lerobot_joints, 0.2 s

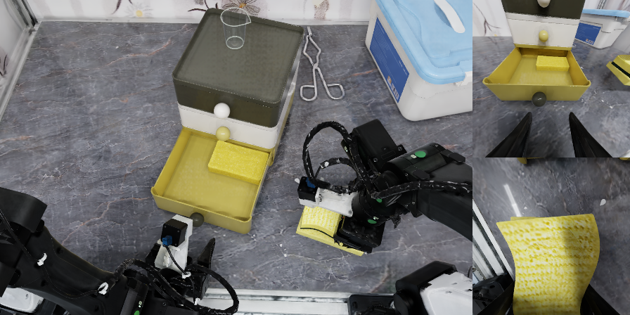R joints 27 61 34 -54 -8 -43, 144 -202 69, 7 20 -98, 95 -33 0, 64. L joints -100 93 21 2 -68 -73, 113 64 57, 88 -32 -35, -31 -95 7, 54. Camera -146 -26 773, 52 3 -85, 4 -100 -1
{"right_j1.pos": 26.8, "right_j2.pos": 60.6, "right_j3.pos": 34.4, "right_j4.pos": -54.0, "right_j5.pos": -7.8, "right_j6.pos": -42.9, "right_grip.pos": 67, "left_j1.pos": -100.3, "left_j2.pos": 93.1, "left_j3.pos": 21.3, "left_j4.pos": 1.6, "left_j5.pos": -68.0, "left_j6.pos": -72.6, "left_grip.pos": 57}

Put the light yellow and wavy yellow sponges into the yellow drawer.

{"right_j1.pos": 26.8, "right_j2.pos": 60.2, "right_j3.pos": 40.6, "right_j4.pos": -60.7, "right_j5.pos": -7.7, "right_j6.pos": -42.7, "right_grip.pos": 64, "left_j1.pos": -99.6, "left_j2.pos": 94.6, "left_j3.pos": 19.5, "left_j4.pos": 0.8, "left_j5.pos": -70.9, "left_j6.pos": -72.5, "left_grip.pos": 58}
